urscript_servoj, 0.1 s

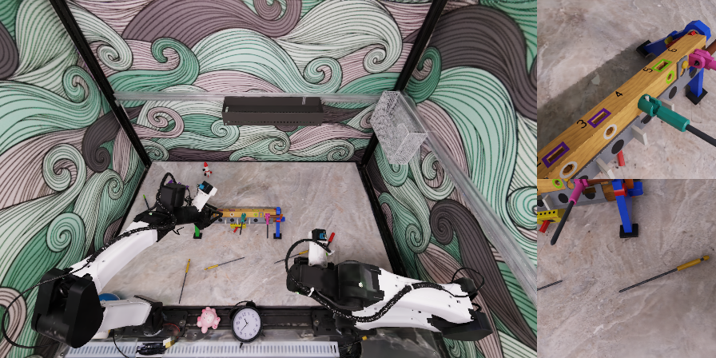R joints 81 48 54 -72 37 77, 125 -160 221, 66 22 -72, 4 -96 -27, 37. L joints -16 74 49 -18 29 11, 318 125 186, 47 -65 -59, -71 -68 19, 36. Camera -134 -53 896, 65 -1 -76, 0 -100 1
servoj([1.4094, 0.8321, 0.9344, -1.2591, 0.6458, 1.3356]) # right
rq_move(156) # right
servoj([-0.2732, 1.2957, 0.8610, -0.3197, 0.5102, 0.1932]) # left
rq_move(157) # left

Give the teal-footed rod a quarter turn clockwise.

servoj([1.4122, 0.8317, 0.9177, -1.2438, 0.6786, 1.3467]) # right
rq_move(154) # right
servoj([-0.3514, 1.3114, 0.8853, -0.3571, 0.3839, -0.0931]) # left
